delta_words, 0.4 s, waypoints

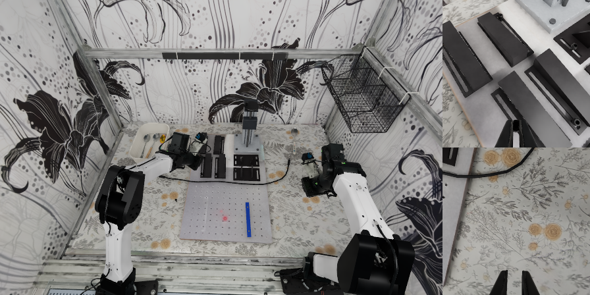R 309 723 413, -7 94 33, 98 0 21, 13. L -106 788 613, 45 71 54, 77 -1 -63, 8. Camera 869, -1 76 65, 100 2 0

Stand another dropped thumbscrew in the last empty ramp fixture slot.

R right 0 close 1 L left 31 up 18 away 72 tipaway 12 ccw 22 tipright 6 close 3
